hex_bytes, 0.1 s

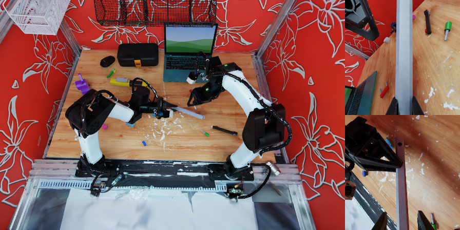R 96 714 428, -55 83 -5, 72 51 47, 36. L 16 786 443, 95 27 12, -11 70 -71, 19. Camera 869, 1 89 46, 100 -1 0

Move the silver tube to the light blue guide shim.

7FC802802800800800A427FF7FE7F8800800800DD4
